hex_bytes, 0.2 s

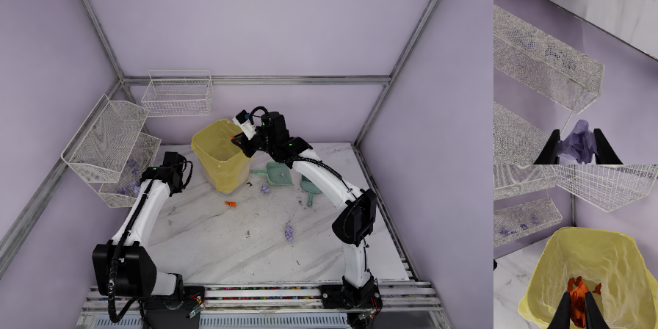R -38 575 580, -77 39 50, 54 0 84, 12. L -368 665 415, -80 56 21, 10 46 -88, 29. Camera 904, 0 78 63, 100 0 0

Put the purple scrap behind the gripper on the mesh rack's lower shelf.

80B8338DE7B085782FFFF84C6C487D80B74097CF55
